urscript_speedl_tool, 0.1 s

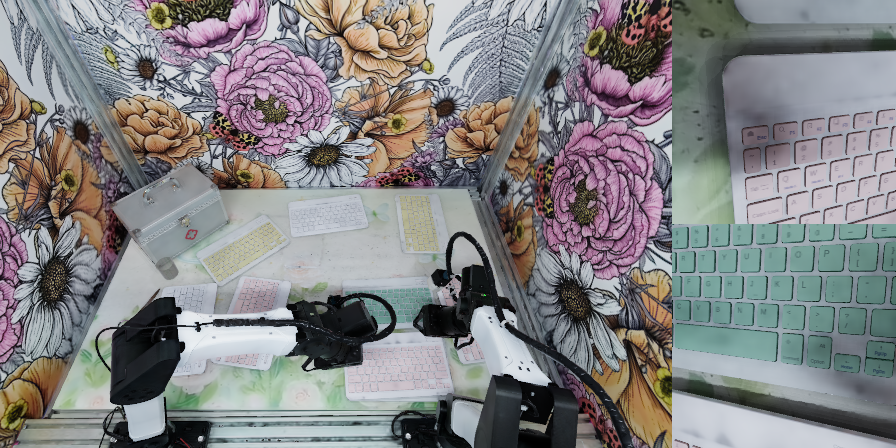R 209 807 375, -38 87 33, 93 36 10, 40. L 27 808 299, 32 93 16, 95 -32 2, 41. Camera 877, 0 76 65, 100 0 0

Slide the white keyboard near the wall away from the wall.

speedl(in_tool([0.112, -0.066, 0.078, 0.11, 0.06, -0.13]), a=5) # right
rq_move(147) # right
speedl(in_tool([0.004, -0.012, 0.008, 0.05, 0.03, 0.03]), a=5) # left
rq_move(145) # left
